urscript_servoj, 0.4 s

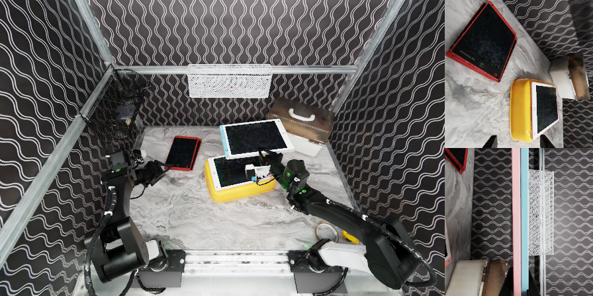R joints 31 72 36 35 2 -90, 357 -94 267, 87 49 -3, 3 2 100, 10. L joints 23 75 54 -42 49 -17, 311 303 184, 57 -56 -59, 18 -62 76, 49. Camera -119 58 882, 62 0 -78, 1 -100 0
servoj([0.5469, 1.2646, 0.6263, 0.6073, 0.0369, -1.5715]) # right
rq_move(227) # right
servoj([0.3990, 1.3033, 0.9395, -0.7244, 0.8511, -0.2889]) # left
rq_move(122) # left

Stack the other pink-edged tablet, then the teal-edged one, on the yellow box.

servoj([0.6793, 1.4261, 0.5048, 0.8376, 0.0880, -1.5444]) # right
rq_move(255) # right
rq_move(118) # left
